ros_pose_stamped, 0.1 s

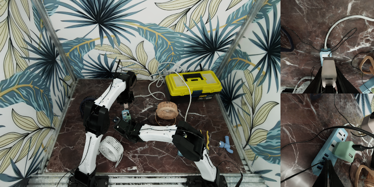R 303 114 45, 64 17 -75, 68 -58 45, 0. L 422 133 114, 5 1 -100, 21 -98 1, 26. Camera -109 59 889, 62 -2 -78, -1 -100 2
right_pose: {position: {x: 0.3026, y: 0.1145, z: 0.0453}, orientation: {x: 0.821, y: 0.448, z: 0.344, w: 0.084}}
right_gripper: {position: 0.0000}
left_pose: {position: {x: 0.4220, y: 0.1327, z: 0.1138}, orientation: {x: 0.994, y: 0.108, z: 0.026, w: 0.000}}
left_gripper: {position: 0.0263}

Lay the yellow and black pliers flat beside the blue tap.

right_pose: {position: {x: 0.3064, y: 0.1117, z: 0.0523}, orientation: {x: 0.827, y: 0.464, z: 0.304, w: 0.091}}
left_pose: {position: {x: 0.4929, y: 0.1641, z: 0.1560}, orientation: {x: 0.979, y: 0.070, z: 0.190, w: 0.032}}
left_gripper: {position: 0.0000}
